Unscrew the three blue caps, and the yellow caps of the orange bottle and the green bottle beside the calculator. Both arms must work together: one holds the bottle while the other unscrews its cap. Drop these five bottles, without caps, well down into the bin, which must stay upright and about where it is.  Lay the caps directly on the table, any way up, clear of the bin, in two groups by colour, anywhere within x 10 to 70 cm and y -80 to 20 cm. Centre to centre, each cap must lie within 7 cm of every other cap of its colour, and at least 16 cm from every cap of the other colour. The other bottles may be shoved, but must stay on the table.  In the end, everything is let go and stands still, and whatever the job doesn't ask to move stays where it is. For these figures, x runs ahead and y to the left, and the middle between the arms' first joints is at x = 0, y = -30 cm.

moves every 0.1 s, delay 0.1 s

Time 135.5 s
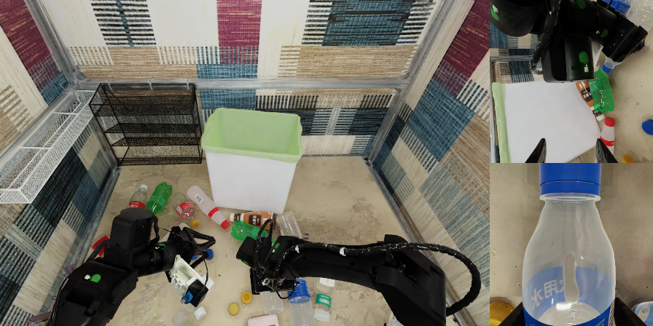C546 R518696316501599510600498509071 L480641319573552544462585464041

R498501503
R499501503
R499501502
R500500502
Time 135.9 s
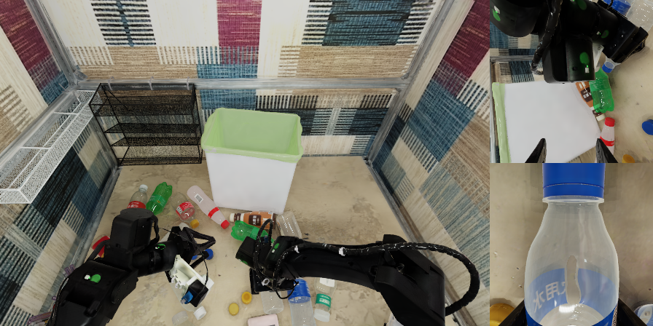C546 R517697317500599511600499509071 L480641319573552544462585464041

hold
hold
hold
R501500501501500500460 L500500501500500500513
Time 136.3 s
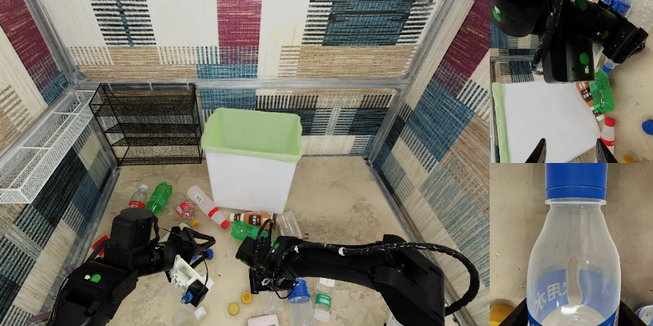C546 R517697317500599511600499509071 L480641319573552544462585464041

R501500501501500500460 L500500501500500500513
R501500501501500500460 L500500500500500500508
R501500501500500500460
R501500501500500500460
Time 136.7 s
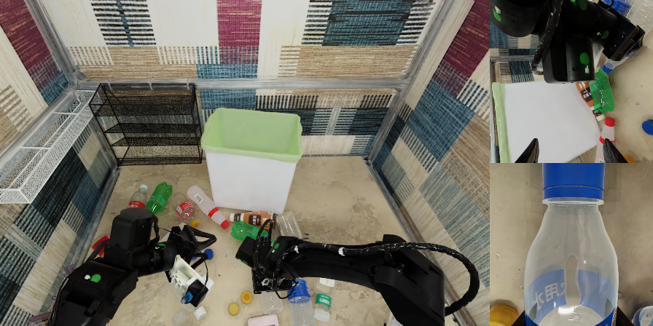C546 R517697317500599511600499509056 L480641319573552544462585464053

hold
R501488499
R500477497
R499463496501498501490
R497450496501496503490
R494447496502492506490 L502500499
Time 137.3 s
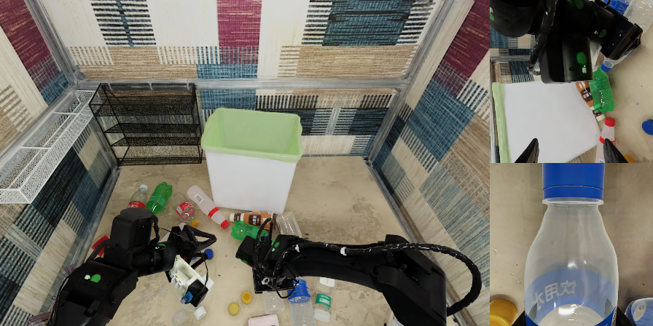C546 R518692316501599511600498509056 L480641319573552544462585464053

R494452496501487506490 L504500497500502500500
R495466497500481506490 L504500497
R493475498500477507490 L504500497
R491479500501474509490 L504500497500502500500
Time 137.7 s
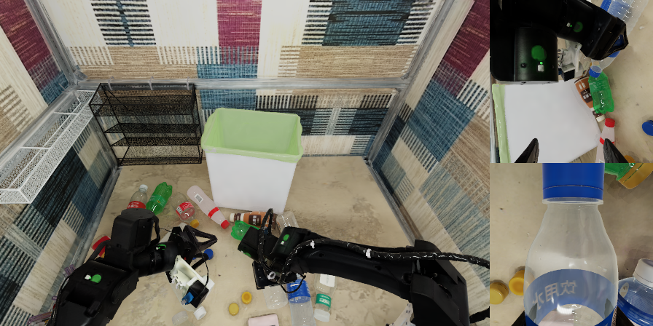C546 R517683316495599513597502523056 L481641319574552543461585464053

R489480501502473511490 L504500497
R488481502503472512490 L504500497500502500500
R486481502504472513490 L504499497
R485480503505471513490 L504499497500502499500
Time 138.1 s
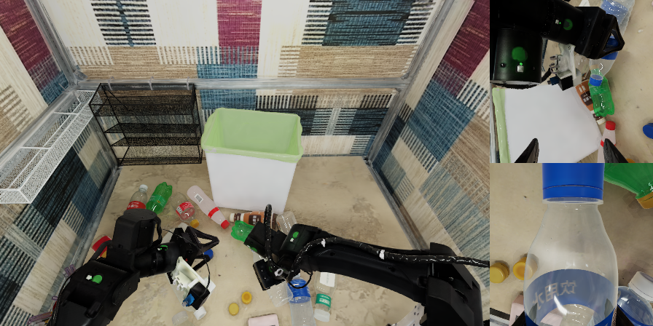C546 R517680317485598512587507548056 L482642318574552542460585465053

R484479503507471513490 L504499497
R484478504508471514490 L504499497500502499500
R484478503509471514490 L504499496
R484477503510472514490 L504499497500502499500
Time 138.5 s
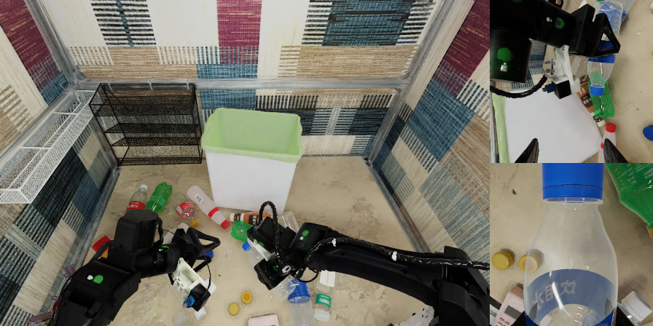C546 R516678319477596513574509567056 L483642317575552541460585466053

R483476504511472514490 L504499496
R483475504512472514490 L504498496500503499500
R483474504512472514490 L505498496
R484473503513472513490 L505498496
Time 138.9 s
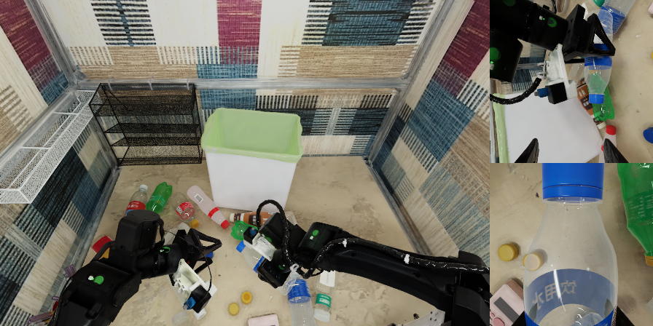C546 R515675321467593515556507583056 L483642317575552540459585466053

R484472503514472514490 L505498496500503499500
R485472503515473513490 L504498496
R485471502516473513490 L504498497500502499500
R485470502517473513490 L505498496
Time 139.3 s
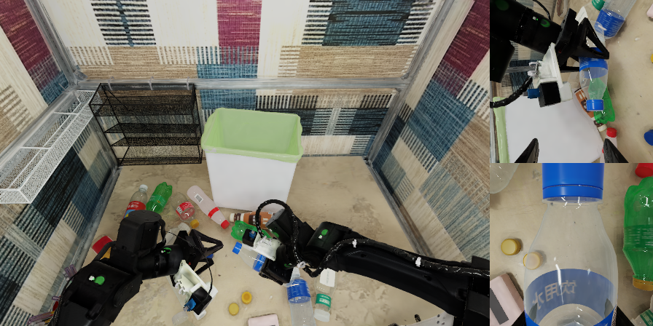C546 R514672323457589517535499594056 L484642316576552538459585467053

R485470502518474514490 L505498496500503499500
R486470502518474513490 L504498497
R486469502519475513490 L503498497
R486472501515480512490 L503498497
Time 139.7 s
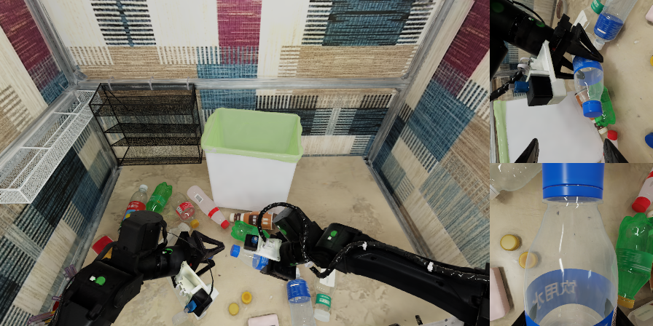C546 R513669325448583520515486598056 L485642315577552537458585468053

R488473500514482511490 L503498497
R488473500513482511490 L503498498
R489474500513483510490 L503498498500502499500
R489473499513483511490 L503498498
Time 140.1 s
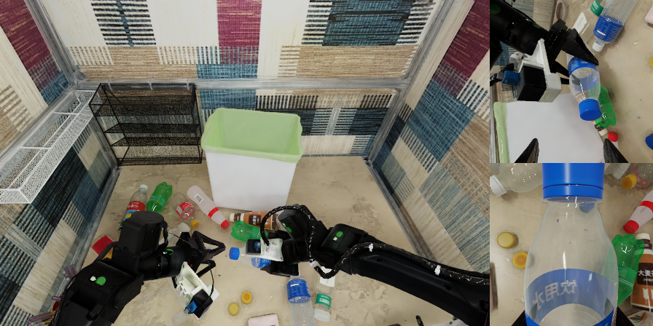C546 R512666326443579521502475597056 L486642315577552537458585468053

R490473498514483511490 L503498498
R490474498512486510490 L503498498
R490475498510488509490 L502498498
R490477498507491509490 L502498499
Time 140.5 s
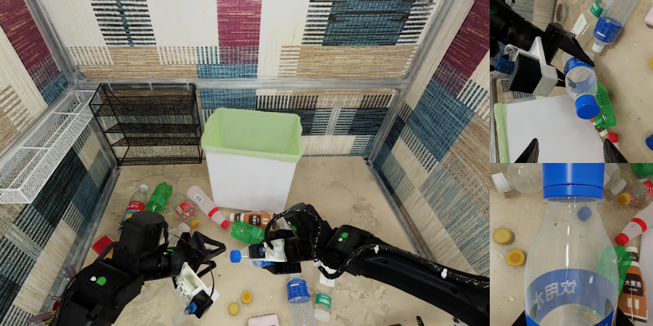C546 R512664326439576523493466594056 L486642314577552536458585468053

R491480498505493508490 L502498499
R491480497503494508490 L502498499
R491481497502495508490 L501498499
R492481497502495508490 L501498500
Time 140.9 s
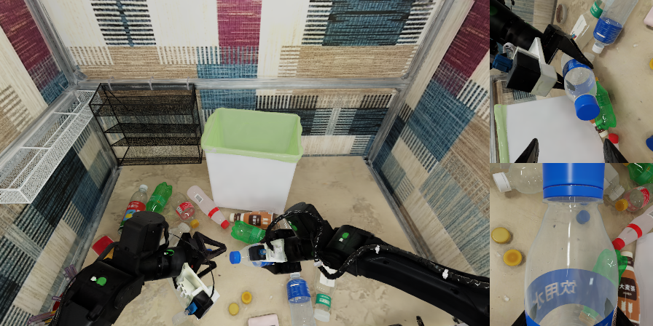C546 R511663326437575522490464593056 L486642314578552536458585468053

R492482498502496508490
R494486499501497506490
R496492500501498503490
R498496501
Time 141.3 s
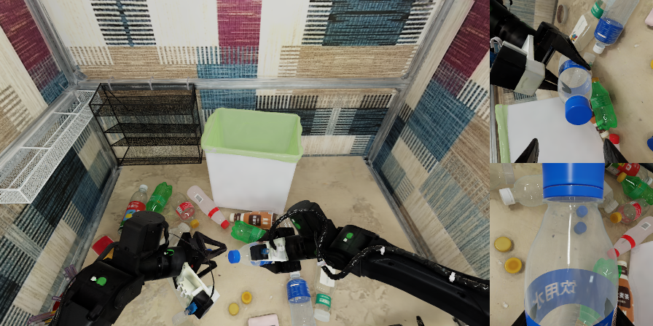C546 R510660325432570521489462592056 L486641314578551536458585469053

R499498501
R499498502
R499498502
R499499501
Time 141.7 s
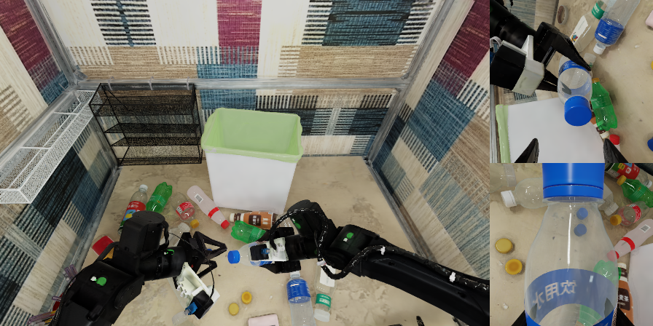C546 R509659326431570521489462592056 L486641314578551536458585469053

hold
R501502500
R501502501
R501502500
R501502500
R501502500
R501502501
R501502500
R501502500
R501502500
R501502501
R501502500
L506505503
L511509506
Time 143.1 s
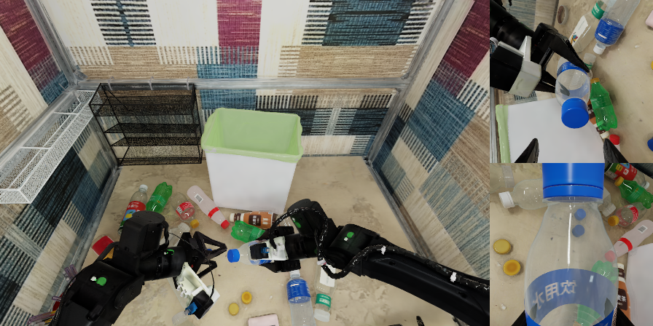C546 R509658326431570521489461592056 L487641314578551536459586469053

L513513508
L511515511
L505512511500497502500
L504508510501497502500
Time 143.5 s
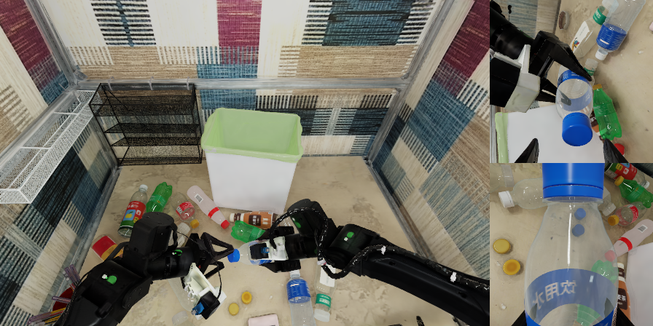C546 R509658326432570521489461592056 L491644315580550533459586470053

L504507509501497502500
L505508508501497501500
L505509507501497501500
L505510508500497502500
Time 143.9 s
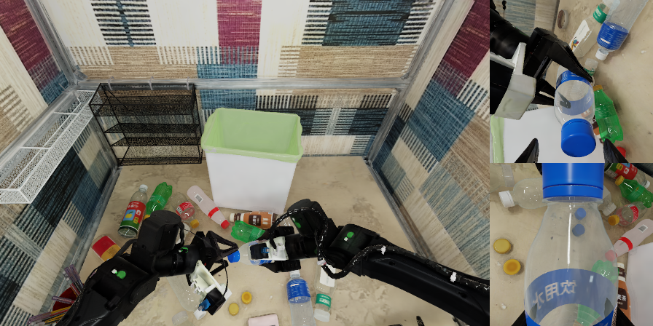C546 R510659326432570521489461592056 L493645316580550533458586470053

L505510508500497502500
L503508507500497502500
L500506506501497501500
L498505505501497501500
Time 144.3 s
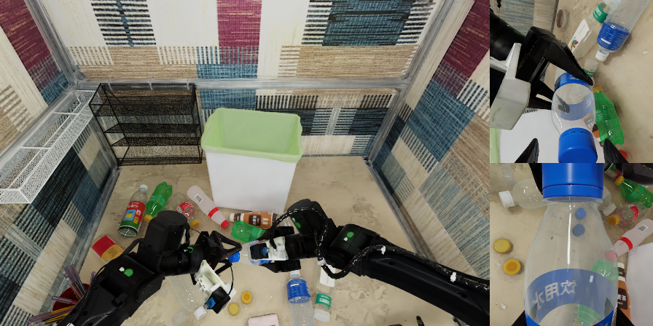C546 R509659326432570521489461592056 L495646317580551533458586469053

L498506504500497502500
L498505504500497502500
L498505504500497502500
L498505503
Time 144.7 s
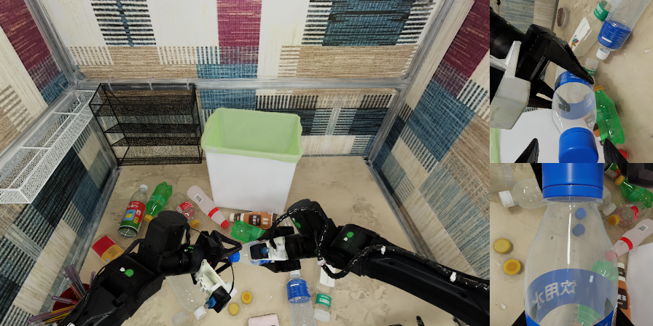C546 R509659326432570521489462592056 L495647318579551534458585469053

L499504502
L499503501
hold
hold
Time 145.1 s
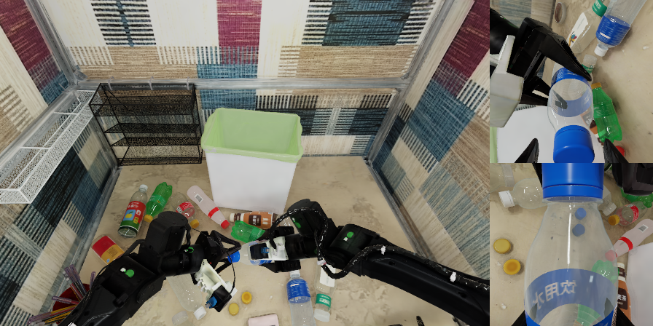C546 R509659326432570521489462592056 L494648318578552536458585468053

L500500500500500500460
L500500500500500500460
L500500499500500500465
L501499500500501499471
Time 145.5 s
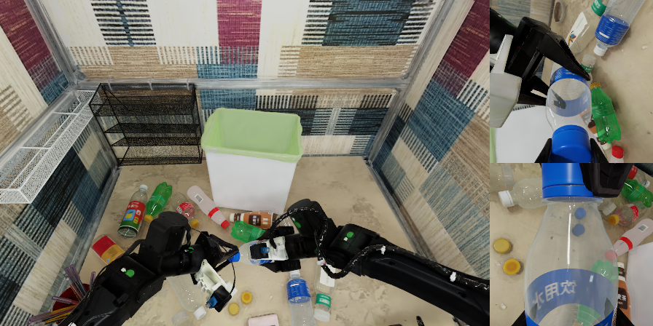C546 R510659326432570521489462592056 L494648318577552536458585468029

L501499500500501499471
L501499499500501499471
L501499499481489492490
L501499499462477484490
L501499499446467478490
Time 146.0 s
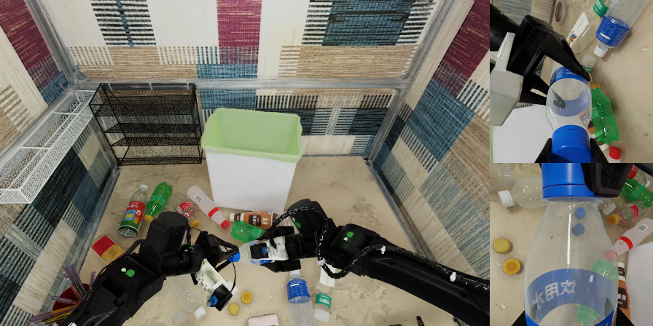C546 R510659326432570521489462592056 L494648318578553535469580449029

L500498500438461475490
L500497500434458473490
L500496501433457472490
L501496501432457472490
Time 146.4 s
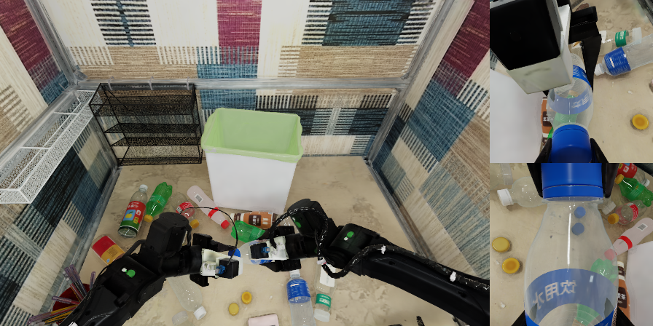C546 R510659327432570522489461591056 L495648318577554533509543410029

L501496501432456472490
L500495502432456472490
R498500498 L500495502433456472490
R496498497 L501495502433456472490
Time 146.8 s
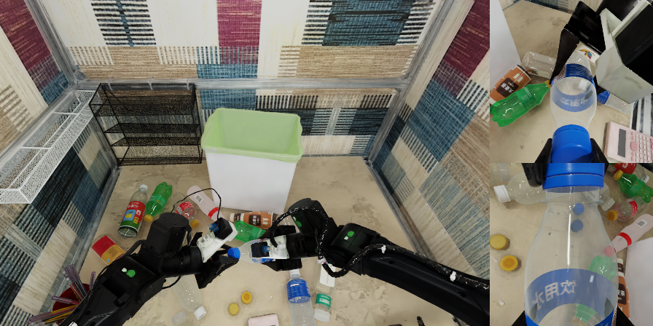C546 R511659327434571523491462592056 L495648318578554531550474417029

R495497497 L501494503433456472490
R495497497 L500495503452467480490
R495497497 L500495504472479487490
R495496497 L500495504488489494490
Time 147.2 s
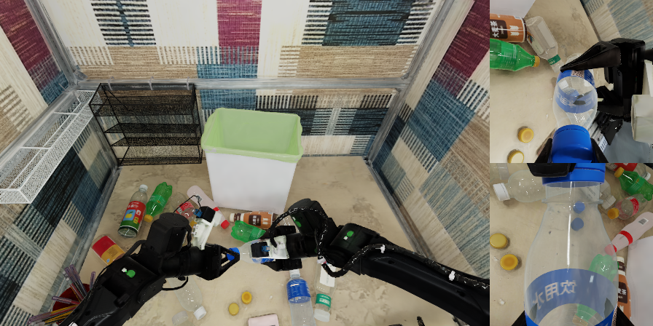C546 R511660327434571523491462592056 L495647318580553529560428465029

R496496497 L500495505496494497490
R496496497 L500496505500496499490
R496496497 L500496505502497499490
R496496497 L500496505
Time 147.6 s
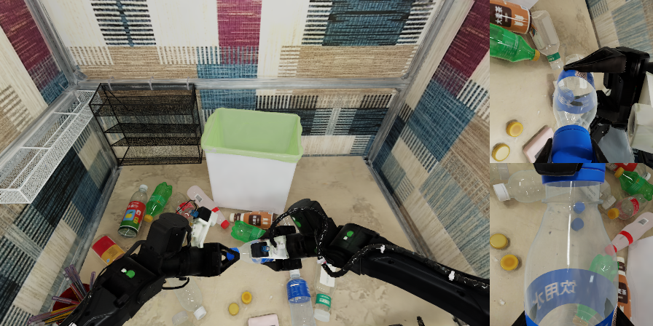C546 R511660327434571523491462592056 L495647318580552530560425472029

R496496497 L500496504503499500490
R497496497 L500496504503500500490
R497496498 L500496504503500500490
R499498499 L491490501504500500490
R502499499 L481484497503500500490
R503501500 L476480494503500500490
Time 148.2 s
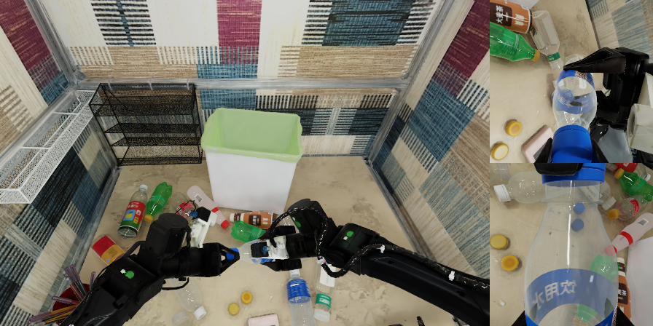C546 R510659327432570522490461592056 L494646317581551529558424472029

R508505502 L474481493503500501490
R511499509502501498490 L481488495502500502490
R511489521506504497490 L490495493501502503490
R511477533511507497490 L497498491499504502490
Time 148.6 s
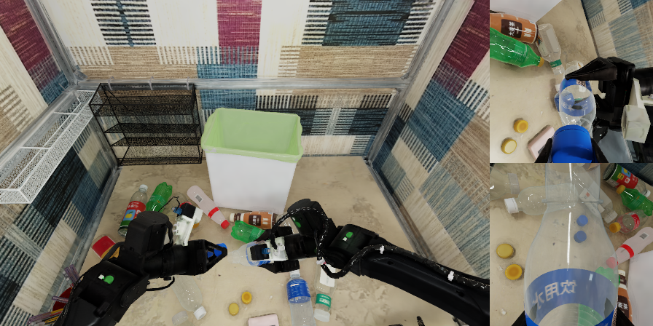C546 R508658325428567518486461591056 L488642318579551534560425472029

R511468541514508497490 L499497493500504501490
R512474540512509496490 L499495494500504500490
R514476540512510494490 L499495496500503501490
R518479541512511493490 L499497499
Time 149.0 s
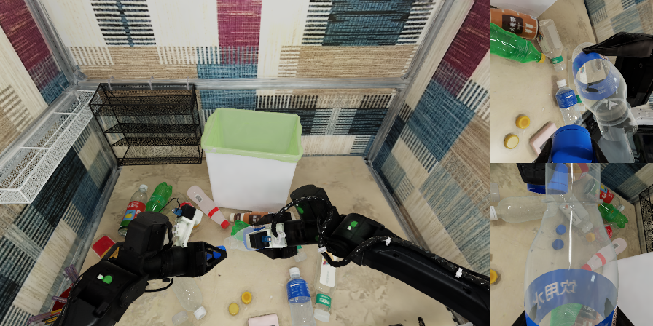C546 R505645332424560525487449585056 L488642316579552533560426471029

R521476544513512492490 L499500502500501502490
R523473546515513492490 L497506509499499504490
R524471545515514492490 L495509515498497507490
R525473545514514491490 L494511520498495508490
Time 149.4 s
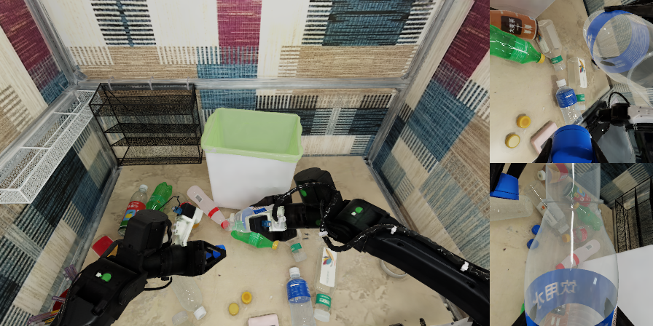C546 R505633341424555535490437577056 L487642318578553532562427471029

R527473544514515491490 L491516524498494511490
R529473544514515491490 L488519527498493513490
R531473542514515491490 L486519529498492515490
R532471542513516490490 L485520530498492516490
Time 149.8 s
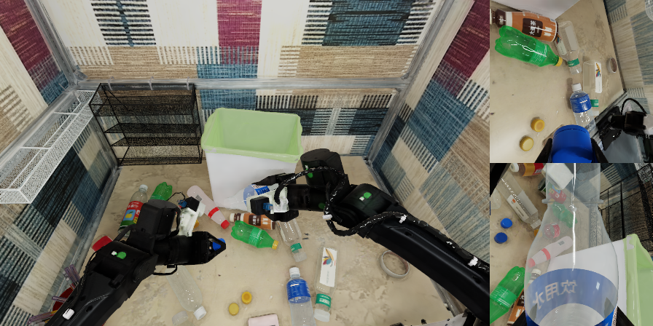C546 R507621349425549545493427567056 L486648326570563533571433478029

R533471541513516490490 L483523529497493517490
R534471540513516490490 L481524528497493517490
R535474542513517490490 L480526527497493518490
R533476545512517490490 L479528526497494518490
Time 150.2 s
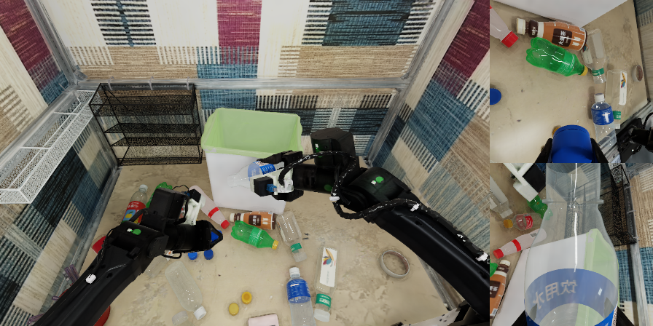C546 R509607356428542555495417556056 L482655335558574534581443486029

R531480544510517491490 L479525523497495517490
R528485549509517491490 L477527523496495518490
R527488553509517491490 L476527523495495519490
R525492551508517491490 L477526520496496518490
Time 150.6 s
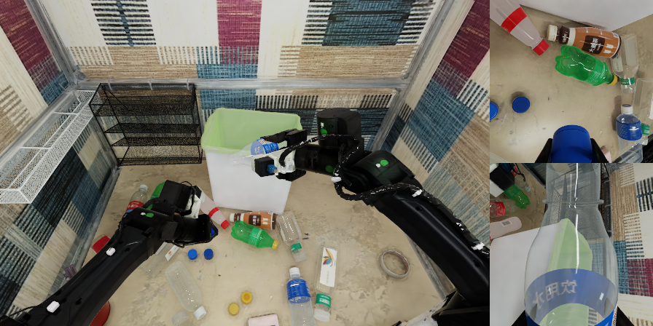C546 R510598366431536563495411546056 L477663343545583533589456491029

R523498554507517492490 L476527518495496518490
R521501556506517492490 L475527515495497518490
R520501560506517493490 L475527516494497518490
R521504563506517493490 L476530514494498518490
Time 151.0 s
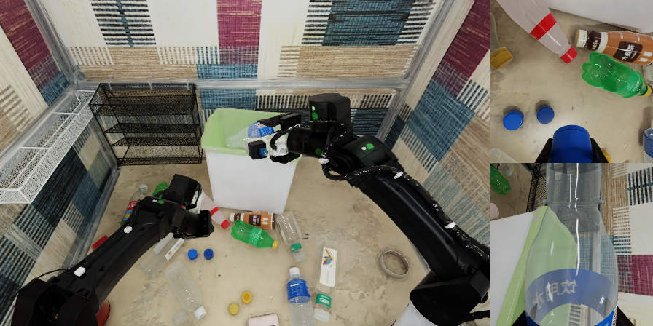C546 R508596378434533568495408539056 L472671349531590529595469495029

R523507563506517493490 L477531511493498518490
R524507563507517494490 L478532509493498519490
R525508563507517494490 L482535506493498518490
R526508561508517494490 L485536504494499517490
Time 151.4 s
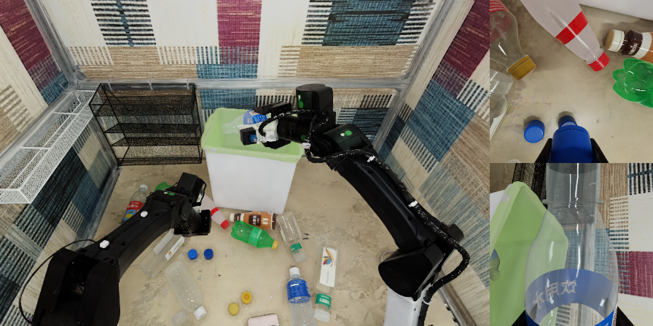C546 R505598393438531572494406534056 L467681353517596523598483498029

R527508557507517495490 L488534501495500516490
R529506545505516496490 L491524501497500512490
R530505539505516496490 L494522500498500509490
R531503534504515496490 L494521500499500508490
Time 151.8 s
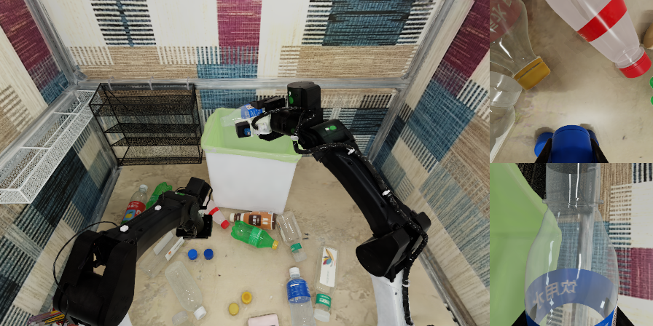C546 R504600403441528575493405530056 L465689354508598520600492499029

R530503534505515497490 L494523498498500507490
R530505533504515497490 L494524495497500507490
R531508532502515496490 L494523492496500506490
R531508531502515496490 L494521492497500506490
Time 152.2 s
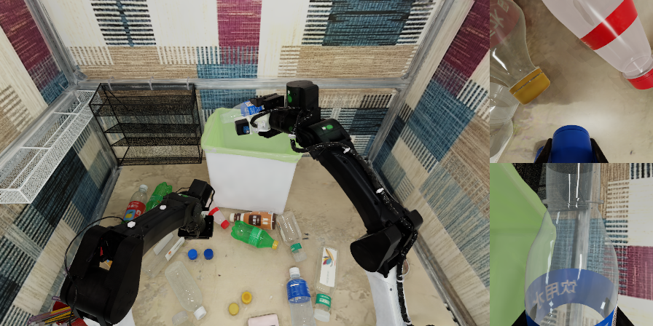C546 R504600406441525577493404526056 L465693356505598520600495499029

R532508529501515497490 L494520492497500505490
R533510527500515496490 L494520491497499505490
R532509527500515496490 L494521491496499505490
R531509526500515496490 L494519491496499505490
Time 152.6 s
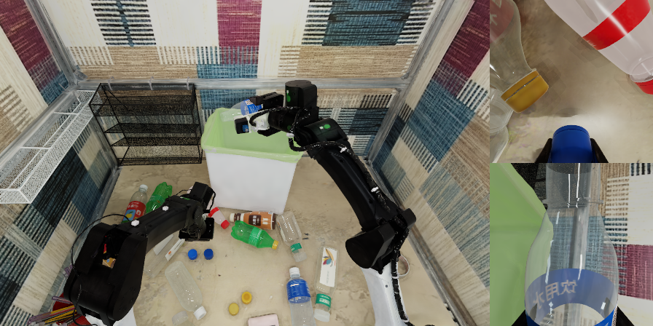C546 R504599409442523578494403523056 L465696356505598521600496498029

R532512523499515496490 L495515491496500505490
R532513521498514496490 L494513490497500504490
R532512521498514496490 L494511490497499504490
R532508520499514497490 L494511490496499504490
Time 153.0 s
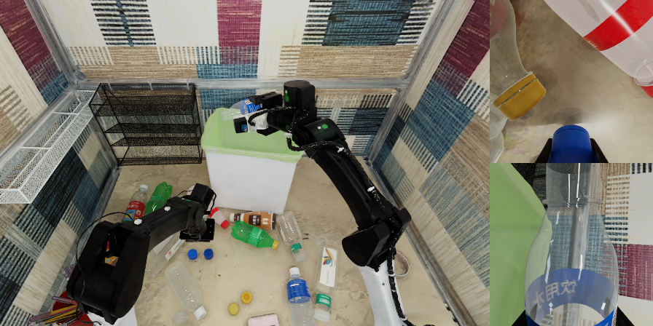C546 R504601410443523579493403523056 L465698356504598521600496498029

R533508519499514497490 L494509491496499504490
R529508518499513497490 L495508491496500504490
R521507512499510497490 L495508491497500503490
R511501506500507499490 L496505493497500502490
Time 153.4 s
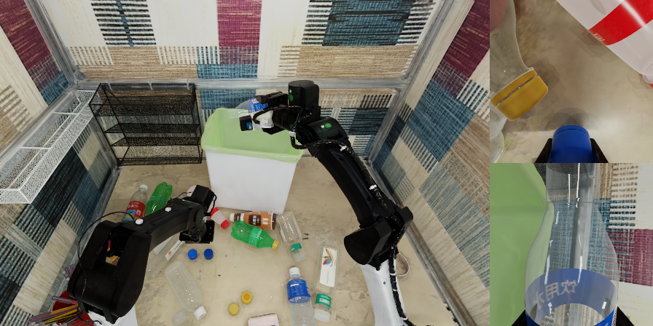C546 R511602415451525583493403525056 L464699354502598519600499498029

R505501502500504499490 L498502496
hold
L501499502
R498501499 L501498502
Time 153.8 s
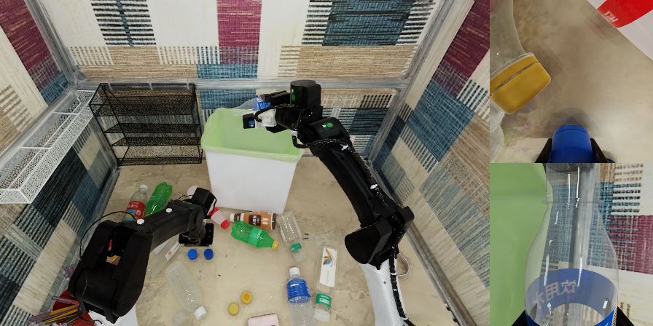C546 R513603416455525586493403525056 L463700353501598517600500498029

R498500498 L501498503
R498499498 L501498503
R498498498 L501498503
R498494497 L501498503
